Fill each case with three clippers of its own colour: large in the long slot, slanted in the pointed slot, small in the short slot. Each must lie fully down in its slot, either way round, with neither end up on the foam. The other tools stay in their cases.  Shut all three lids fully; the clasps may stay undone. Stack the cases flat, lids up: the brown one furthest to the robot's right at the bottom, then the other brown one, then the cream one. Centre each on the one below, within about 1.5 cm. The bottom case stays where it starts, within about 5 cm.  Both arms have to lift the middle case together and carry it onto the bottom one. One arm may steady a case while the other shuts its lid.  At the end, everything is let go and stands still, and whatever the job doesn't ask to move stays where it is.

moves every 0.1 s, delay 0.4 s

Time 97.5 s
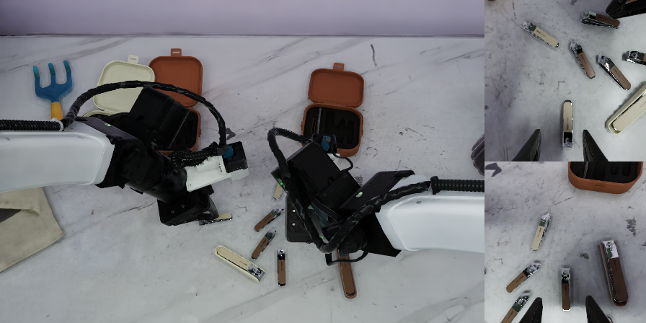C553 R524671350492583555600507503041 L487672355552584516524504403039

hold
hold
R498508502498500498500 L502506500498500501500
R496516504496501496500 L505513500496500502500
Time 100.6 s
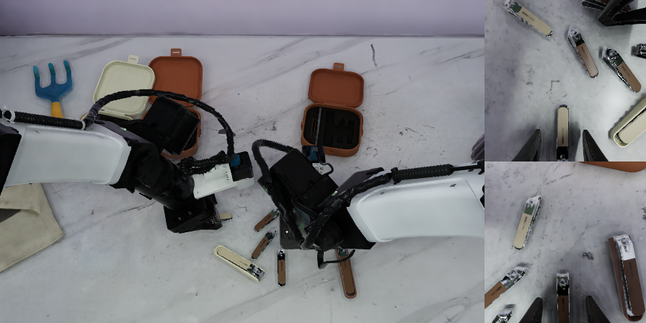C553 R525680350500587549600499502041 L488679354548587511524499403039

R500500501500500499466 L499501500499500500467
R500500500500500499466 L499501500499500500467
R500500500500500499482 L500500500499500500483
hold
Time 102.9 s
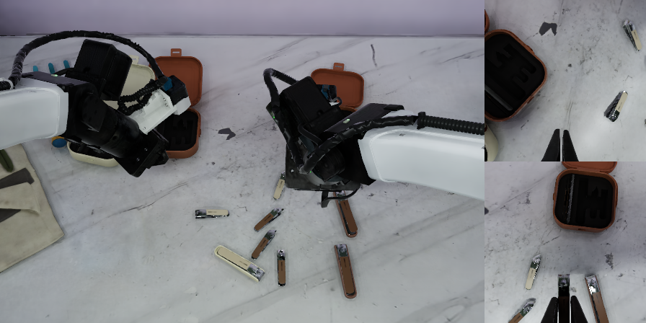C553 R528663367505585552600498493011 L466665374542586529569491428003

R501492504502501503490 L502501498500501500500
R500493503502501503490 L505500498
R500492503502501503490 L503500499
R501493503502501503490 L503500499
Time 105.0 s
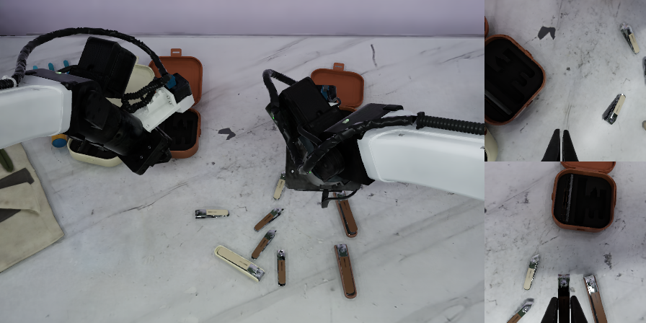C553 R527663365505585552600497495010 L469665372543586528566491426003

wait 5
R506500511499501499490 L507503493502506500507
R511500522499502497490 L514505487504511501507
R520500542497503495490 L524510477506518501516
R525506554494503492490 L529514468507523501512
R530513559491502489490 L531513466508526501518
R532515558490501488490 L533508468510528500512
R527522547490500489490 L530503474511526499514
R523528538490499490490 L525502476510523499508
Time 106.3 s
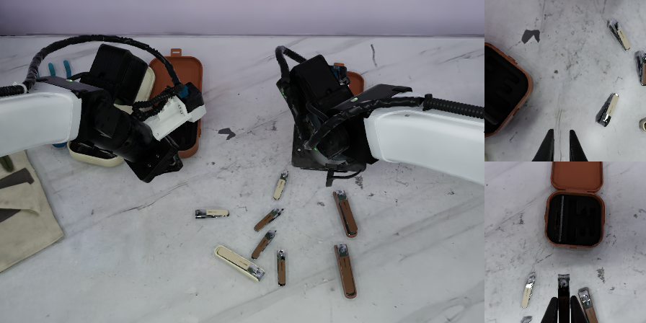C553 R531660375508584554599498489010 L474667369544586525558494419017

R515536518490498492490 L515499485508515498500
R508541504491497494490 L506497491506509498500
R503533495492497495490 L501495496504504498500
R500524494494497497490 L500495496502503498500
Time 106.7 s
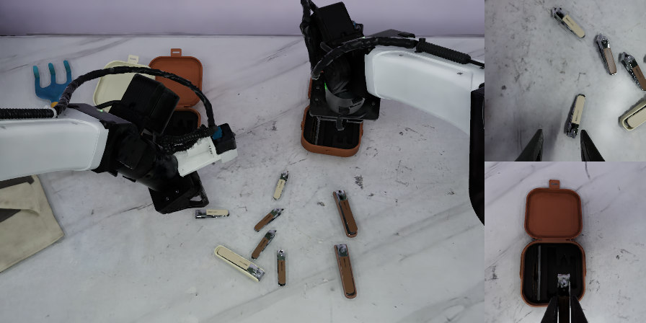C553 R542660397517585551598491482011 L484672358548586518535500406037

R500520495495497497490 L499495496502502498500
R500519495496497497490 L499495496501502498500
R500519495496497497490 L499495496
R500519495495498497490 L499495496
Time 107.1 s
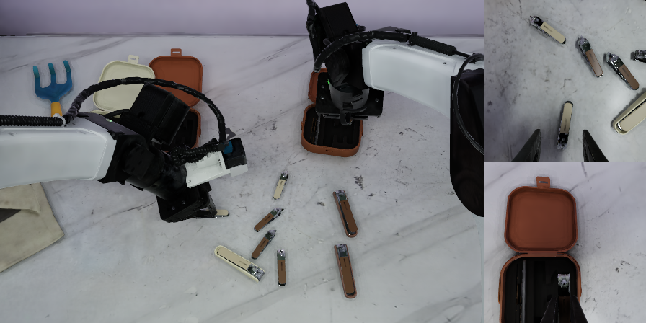C553 R545666401520586547597487482011 L486673356549585517527504404039

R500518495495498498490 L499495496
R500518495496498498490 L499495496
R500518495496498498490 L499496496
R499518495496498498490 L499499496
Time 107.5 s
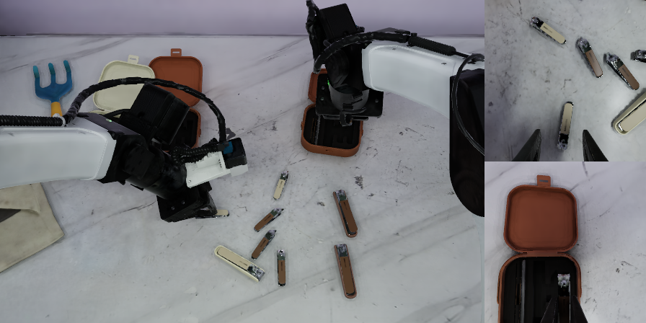C553 R545666401520586547598486483011 L487673356550585517526504404039

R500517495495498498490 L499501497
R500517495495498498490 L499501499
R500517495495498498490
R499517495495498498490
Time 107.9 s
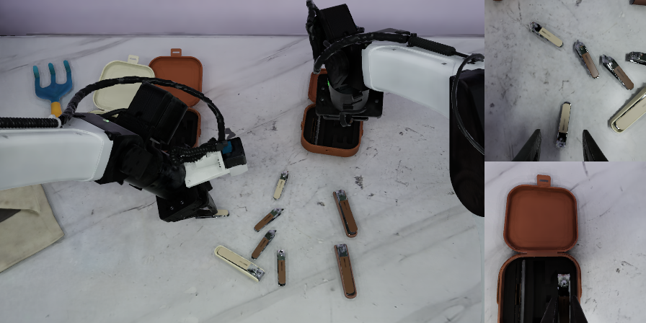C553 R545667401520586547598486483011 L487671356551584517525505403039

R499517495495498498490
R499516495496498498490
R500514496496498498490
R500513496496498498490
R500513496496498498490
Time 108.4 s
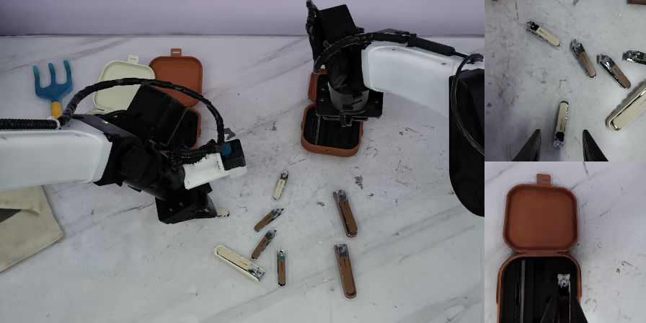C553 R545667401520586546598486483011 L487672355551584517524504403039

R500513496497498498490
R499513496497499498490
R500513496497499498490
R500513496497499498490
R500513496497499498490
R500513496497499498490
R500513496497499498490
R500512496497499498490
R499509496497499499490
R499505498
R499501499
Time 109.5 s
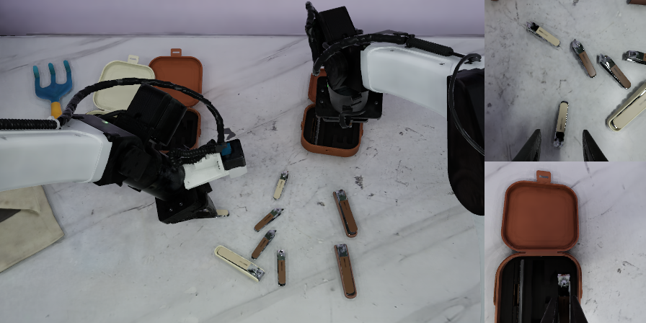C553 R545668400521587546598485484011 L487672355552584517524504403039

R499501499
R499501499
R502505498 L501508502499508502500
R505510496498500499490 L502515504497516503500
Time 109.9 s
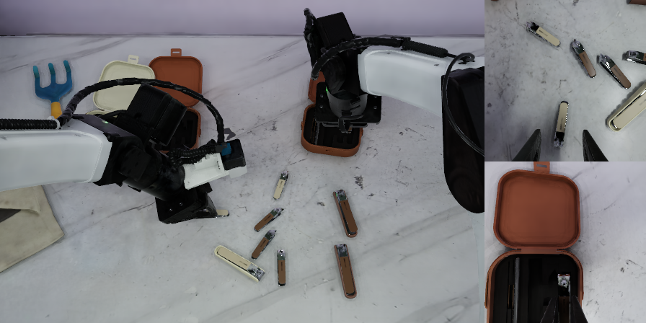C553 R545671400521587544597484484011 L487672355552584517524504403039

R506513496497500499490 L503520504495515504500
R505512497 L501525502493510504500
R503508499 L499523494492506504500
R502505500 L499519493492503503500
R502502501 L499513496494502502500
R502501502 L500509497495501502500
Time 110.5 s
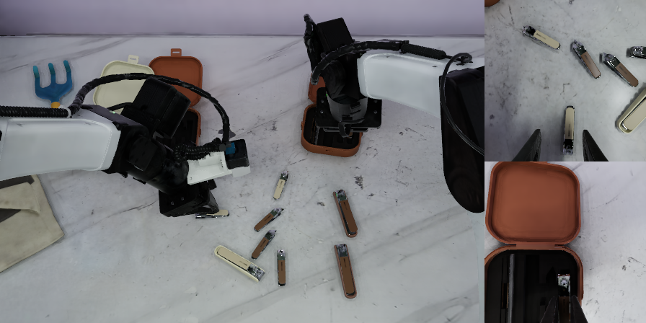C553 R546673398522588542597483485011 L488674358552585512514505401039

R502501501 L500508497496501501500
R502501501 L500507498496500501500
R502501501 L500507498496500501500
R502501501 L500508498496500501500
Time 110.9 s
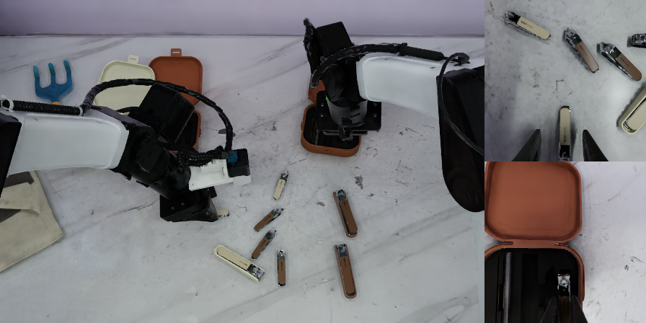C553 R546674398522588542597482485011 L487678356550586507511502401039

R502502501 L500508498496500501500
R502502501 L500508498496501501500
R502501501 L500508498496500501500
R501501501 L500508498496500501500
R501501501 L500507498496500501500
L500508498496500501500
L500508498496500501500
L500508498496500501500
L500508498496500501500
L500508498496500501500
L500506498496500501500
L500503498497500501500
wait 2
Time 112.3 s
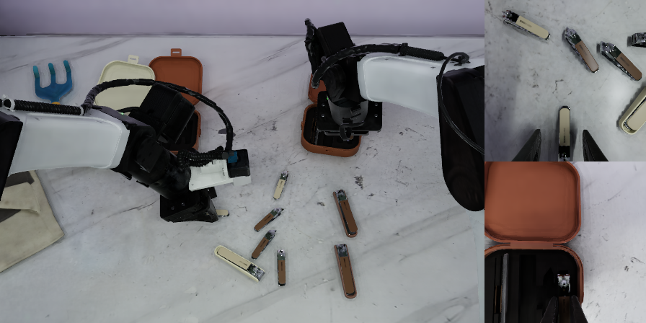C553 R546675398522588541597482485011 L488678356550586507511501401039

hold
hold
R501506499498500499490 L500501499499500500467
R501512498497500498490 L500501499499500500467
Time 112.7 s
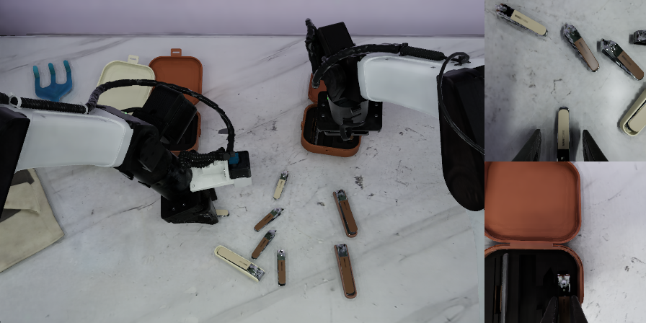C553 R547675398522588541597483485011 L488679356549587505511499401039

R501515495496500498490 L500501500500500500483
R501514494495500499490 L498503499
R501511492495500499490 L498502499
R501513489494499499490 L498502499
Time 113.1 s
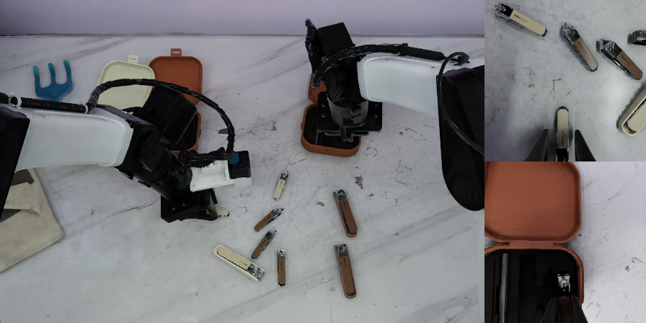C553 R547676398522589541597482485011 L488679356549587504511499401014

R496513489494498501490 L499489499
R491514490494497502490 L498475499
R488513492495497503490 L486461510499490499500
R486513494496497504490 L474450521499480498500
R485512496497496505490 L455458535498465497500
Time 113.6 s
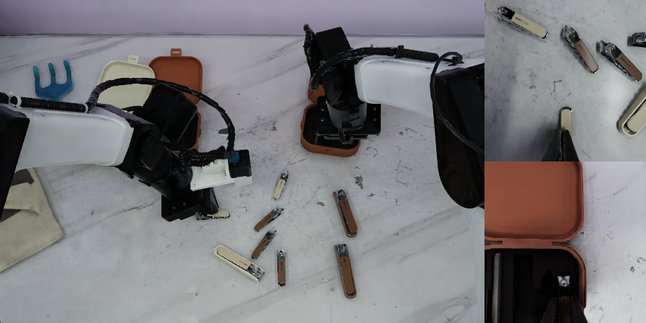C553 R547678398523589539597481486011 L488679356549587504511498401004

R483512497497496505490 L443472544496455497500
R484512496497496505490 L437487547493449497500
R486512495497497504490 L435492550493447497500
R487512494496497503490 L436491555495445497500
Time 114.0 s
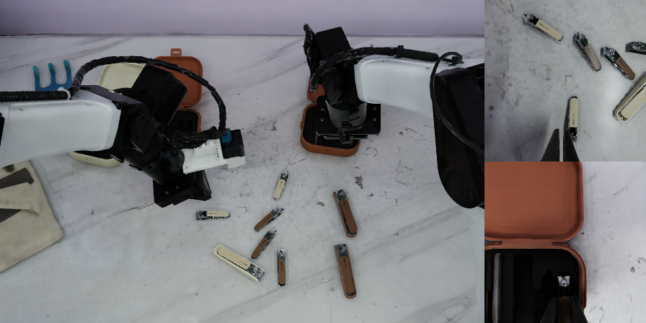C553 R546678398523589540597482486011 L484670360549587508521497402004

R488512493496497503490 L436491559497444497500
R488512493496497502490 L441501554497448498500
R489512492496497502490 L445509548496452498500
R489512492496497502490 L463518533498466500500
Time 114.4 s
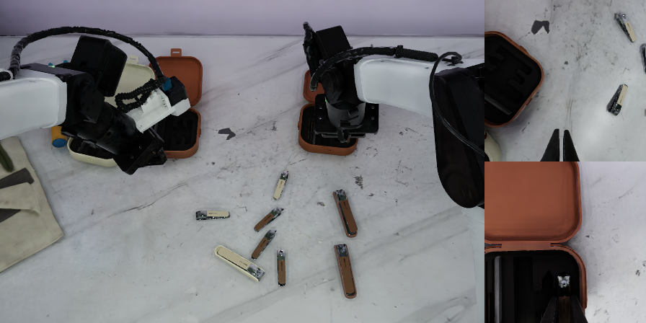C553 R545678399520589541598484486011 L464665374544586524564488424004

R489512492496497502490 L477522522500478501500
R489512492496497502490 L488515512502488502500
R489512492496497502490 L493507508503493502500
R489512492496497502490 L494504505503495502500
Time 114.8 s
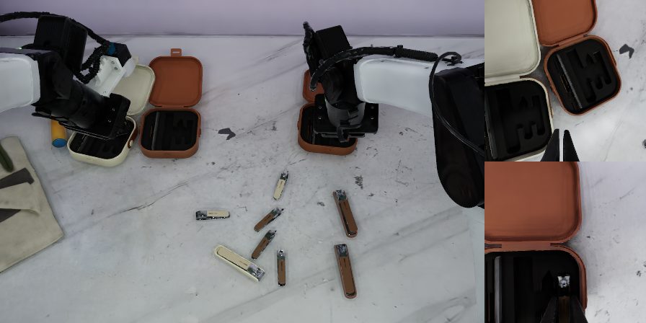C553 R545678399520589541598484486011 L448666389532587537592482464004

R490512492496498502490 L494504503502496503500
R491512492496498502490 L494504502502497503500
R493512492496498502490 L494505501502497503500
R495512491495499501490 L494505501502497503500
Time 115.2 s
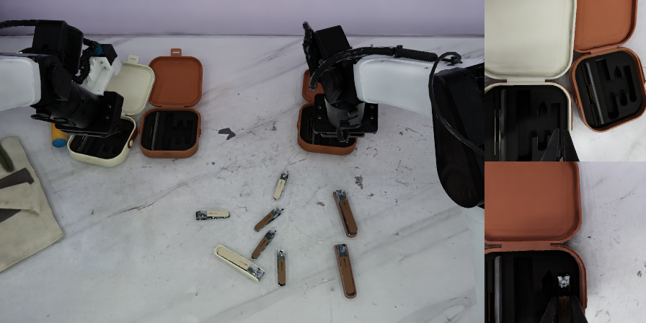C553 R545678399520589541598484487011 L444670393528587540595481476004

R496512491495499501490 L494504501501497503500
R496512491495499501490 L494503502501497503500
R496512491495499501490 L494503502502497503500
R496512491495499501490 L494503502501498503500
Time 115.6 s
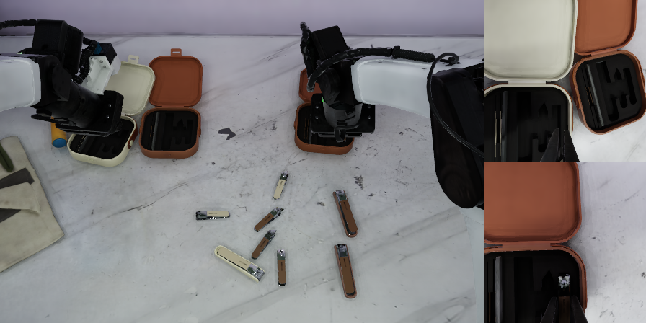C553 R544678399519589542598485487011 L444670393528587541595481476004

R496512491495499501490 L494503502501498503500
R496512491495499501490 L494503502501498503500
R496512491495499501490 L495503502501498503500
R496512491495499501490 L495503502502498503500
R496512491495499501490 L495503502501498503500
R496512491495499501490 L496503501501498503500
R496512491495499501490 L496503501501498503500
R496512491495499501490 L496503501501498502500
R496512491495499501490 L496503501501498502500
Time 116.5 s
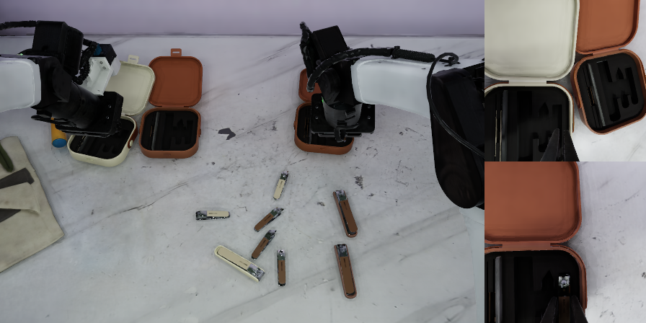C553 R544678400519589542598485488011 L444670393527587541595481476004

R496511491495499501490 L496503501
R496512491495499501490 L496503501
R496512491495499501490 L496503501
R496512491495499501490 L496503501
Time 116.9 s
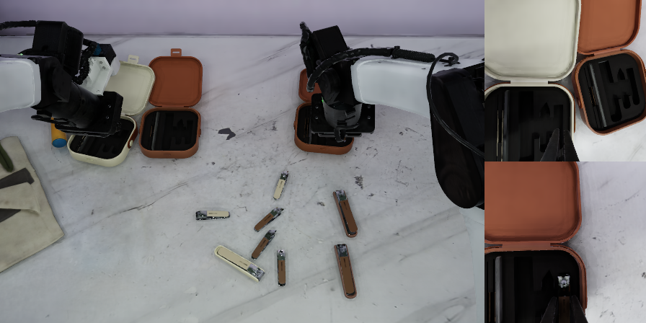C553 R544678400519589542598485488011 L444670394527587541596482477004

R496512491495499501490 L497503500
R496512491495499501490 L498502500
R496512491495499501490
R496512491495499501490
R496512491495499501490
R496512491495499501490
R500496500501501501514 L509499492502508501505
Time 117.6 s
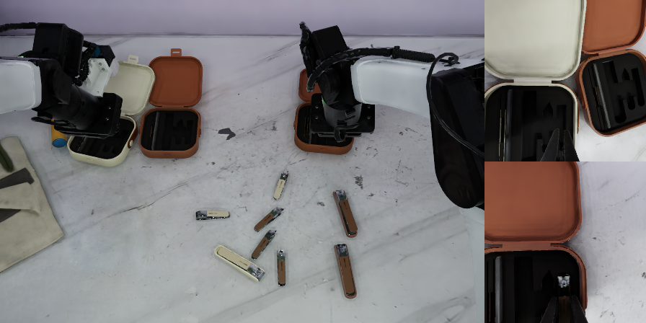C553 R543678400519589542598485488011 L443671394525587542596483478004

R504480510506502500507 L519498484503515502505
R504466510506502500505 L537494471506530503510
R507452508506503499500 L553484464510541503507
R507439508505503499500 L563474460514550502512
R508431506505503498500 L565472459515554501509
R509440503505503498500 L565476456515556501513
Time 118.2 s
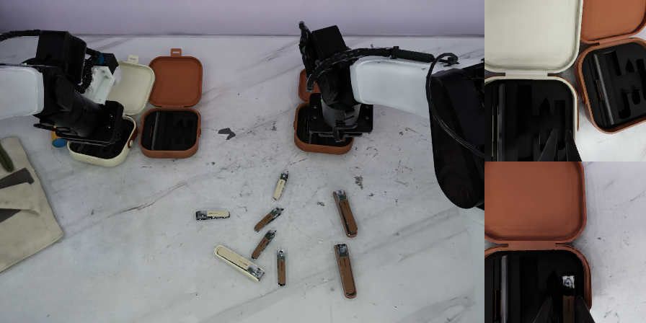C553 R542678400517589542598487488019 L444675390525589539595485473009

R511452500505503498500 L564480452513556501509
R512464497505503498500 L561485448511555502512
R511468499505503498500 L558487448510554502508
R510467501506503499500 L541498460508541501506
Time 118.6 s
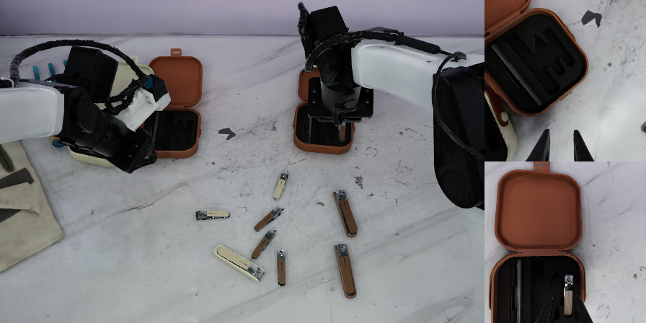C553 R541669402517589543598487488018 L462671377538587532574492433024

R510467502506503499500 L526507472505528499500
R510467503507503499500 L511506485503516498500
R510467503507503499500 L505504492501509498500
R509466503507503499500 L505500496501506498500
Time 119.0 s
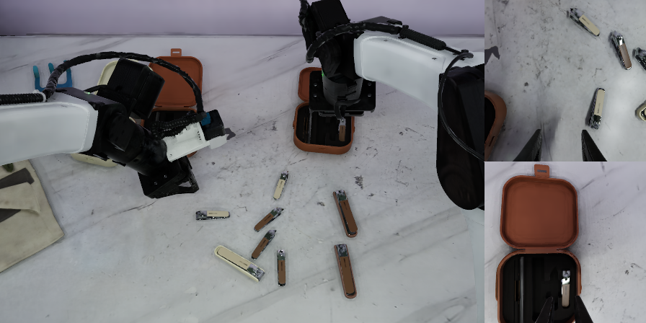C553 R541667402517589541598486489018 L479670365548586519535501406037

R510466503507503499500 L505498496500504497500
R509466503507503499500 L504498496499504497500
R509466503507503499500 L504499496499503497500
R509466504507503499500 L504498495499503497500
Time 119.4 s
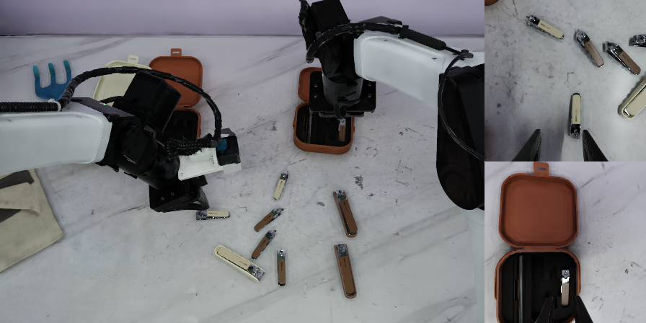C553 R542667401517590541598486489018 L484672359550586512514506401039

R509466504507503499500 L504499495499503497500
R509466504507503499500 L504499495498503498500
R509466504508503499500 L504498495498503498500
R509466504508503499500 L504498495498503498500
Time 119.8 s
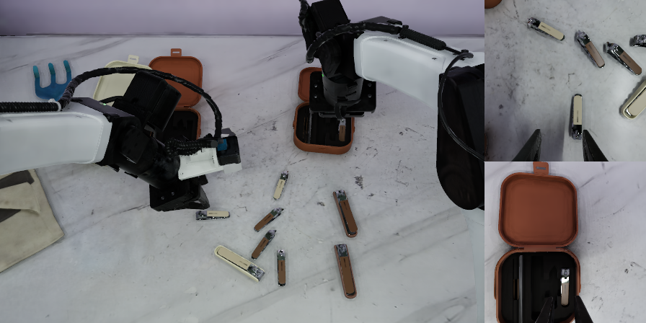C553 R542667401517590541598486489018 L484672359550586513514507401039

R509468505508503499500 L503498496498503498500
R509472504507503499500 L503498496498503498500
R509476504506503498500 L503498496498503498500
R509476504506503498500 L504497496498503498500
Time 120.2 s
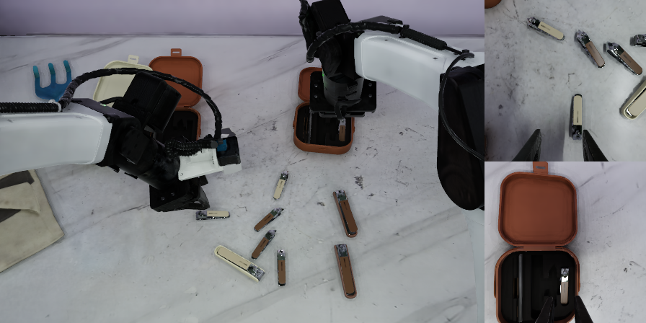C553 R542666401517590541598486489018 L484672359550586513514507401039

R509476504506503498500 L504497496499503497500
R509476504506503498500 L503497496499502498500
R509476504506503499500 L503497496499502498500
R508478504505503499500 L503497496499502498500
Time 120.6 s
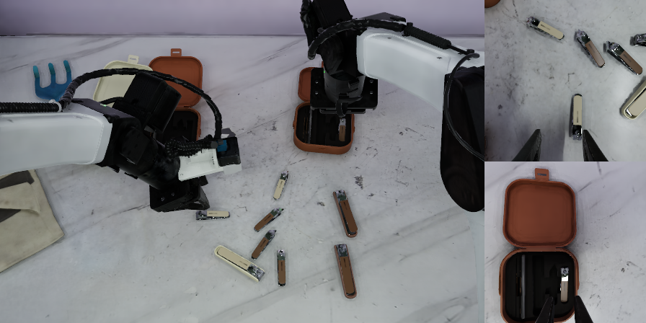C553 R542665401517589542598487489018 L484672359550586513513507401039

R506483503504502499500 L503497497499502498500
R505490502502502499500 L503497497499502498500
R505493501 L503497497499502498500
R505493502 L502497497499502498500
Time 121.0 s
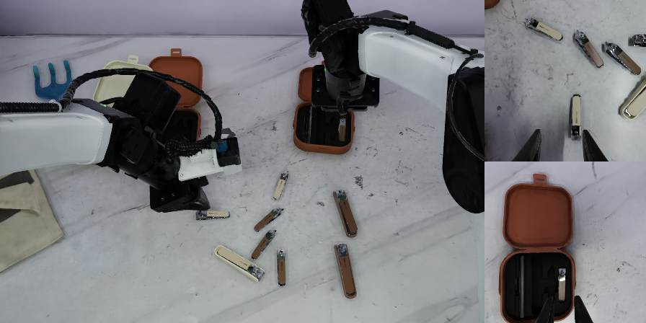C553 R542662401518588544598486488018 L484672359551585512513507401039

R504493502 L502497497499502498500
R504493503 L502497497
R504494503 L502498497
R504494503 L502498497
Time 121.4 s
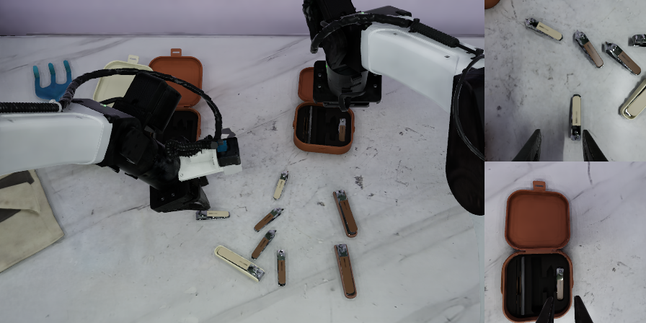C553 R543660401519588544598486487018 L485672359551585512513507401039

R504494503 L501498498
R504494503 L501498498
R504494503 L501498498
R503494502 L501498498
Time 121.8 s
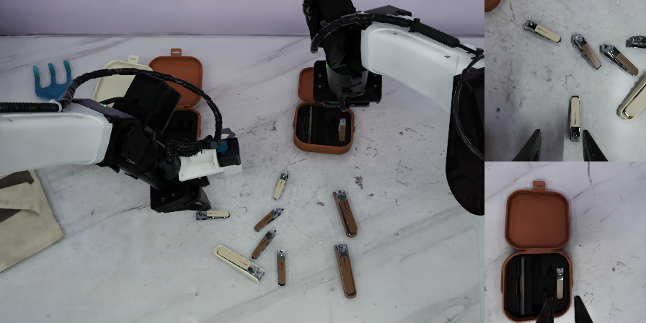C553 R543660401519588544598486487018 L485672358552585512512506401039

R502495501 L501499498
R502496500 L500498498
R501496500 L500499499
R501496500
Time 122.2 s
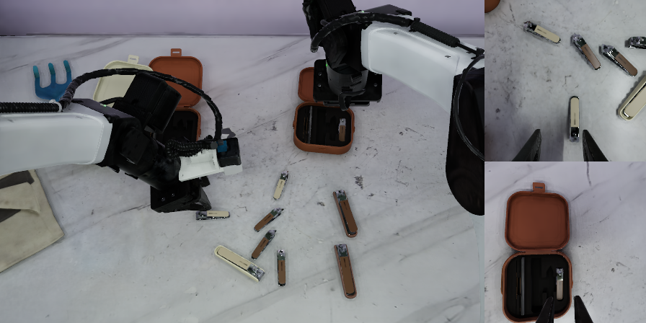C553 R543660402519587545598485487018 L485672358552585511512506401039

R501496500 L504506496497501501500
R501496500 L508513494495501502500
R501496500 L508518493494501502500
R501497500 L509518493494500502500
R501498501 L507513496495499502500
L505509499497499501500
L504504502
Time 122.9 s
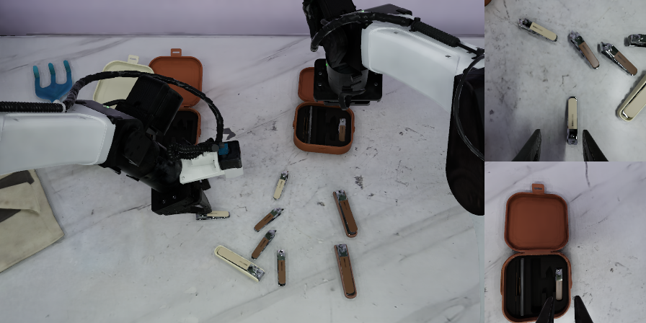C553 R543659402519587545598485487018 L485674357551586509511504401039

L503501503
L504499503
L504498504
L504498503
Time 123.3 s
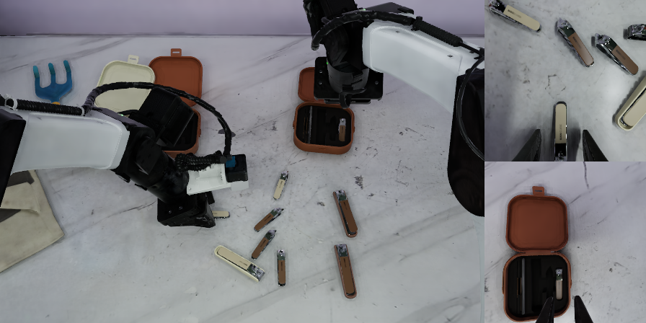C553 R543659402519587546598486486018 L486680355549587503510498400039

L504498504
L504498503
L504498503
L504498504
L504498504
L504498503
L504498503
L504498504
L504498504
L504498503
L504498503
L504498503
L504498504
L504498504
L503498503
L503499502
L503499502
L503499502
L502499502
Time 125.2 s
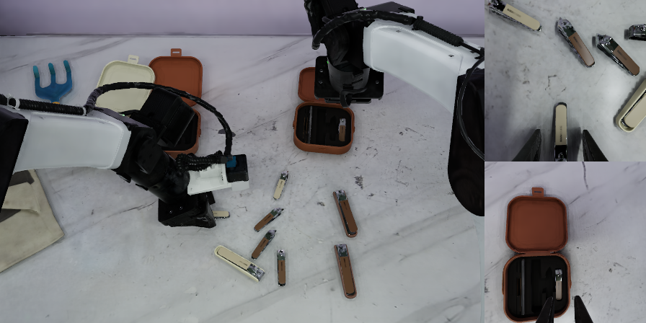C553 R543658402519587546598486486018 L487680355549587503510498401039

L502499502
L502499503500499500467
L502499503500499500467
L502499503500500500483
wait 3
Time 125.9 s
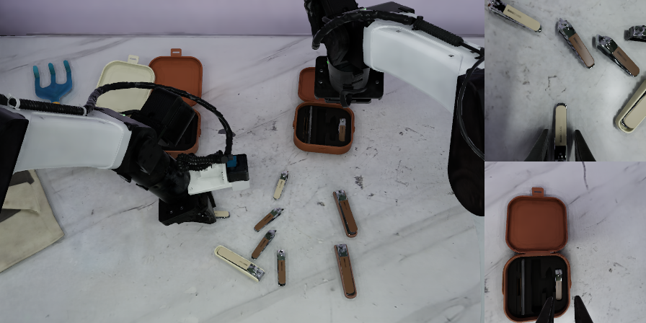C553 R543658402519587546598486486018 L487680355549587503510498401018

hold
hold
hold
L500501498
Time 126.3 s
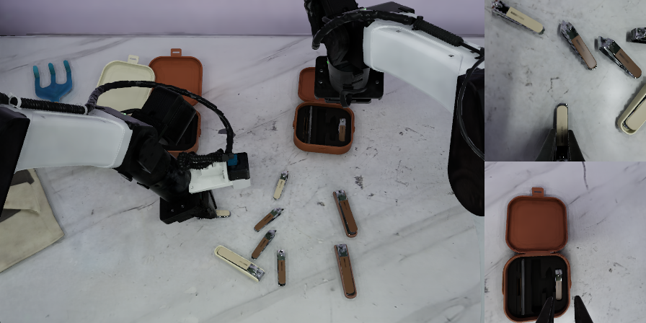C553 R543658402519587546598486486018 L487680355549587504510498401011

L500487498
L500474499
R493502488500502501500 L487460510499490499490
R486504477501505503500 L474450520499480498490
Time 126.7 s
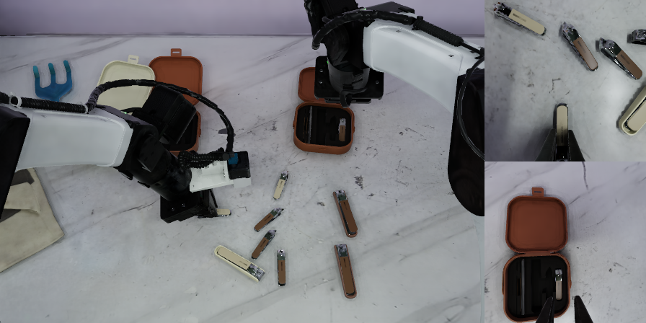C553 R543658402519587546598486486018 L487679356549587504510498401011

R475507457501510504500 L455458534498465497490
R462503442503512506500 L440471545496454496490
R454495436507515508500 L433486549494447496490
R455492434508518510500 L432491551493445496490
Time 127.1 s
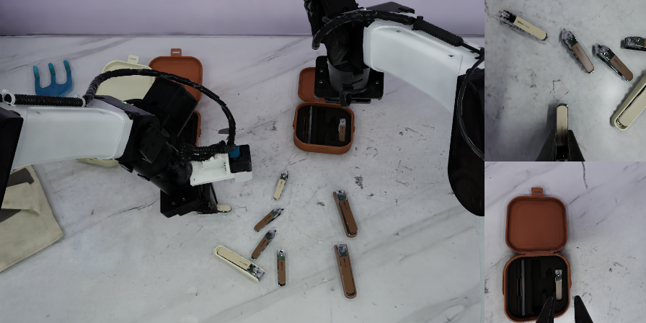C553 R543659401520587545598486484018 L487674356549587503513496401011

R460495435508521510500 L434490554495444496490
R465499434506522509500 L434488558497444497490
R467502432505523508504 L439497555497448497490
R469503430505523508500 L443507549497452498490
